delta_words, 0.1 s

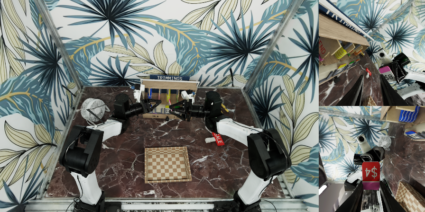R 71 643 491, -99 7 12, 8 99 7, 30. L 6 658 545, 91 4 41, 27 -80 -53, 34. Camera 879, 2 78 62, 100 -2 0

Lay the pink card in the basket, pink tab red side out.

R right 10 up 4 near 3 tipnear 18 cw 1 tipright 2 close 10 L left 5 down 17 away 12 tipaway 3 ccw 12 tipleft 10 close 12
